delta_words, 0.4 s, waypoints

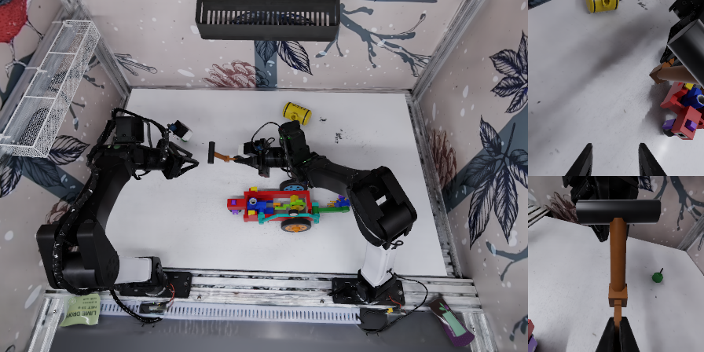R -83 752 438, -96 26 11, 4 -27 96, 6. L -218 741 431, 67 65 36, 59 -17 -79, 37. Camera 908, -1 89 45, 100 1 0

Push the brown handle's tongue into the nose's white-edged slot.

R right 1 up 5 tipaway 0 close 6 L right 29 up 12 away 4 tipaway 15 cw 20 tipright 4 open 1
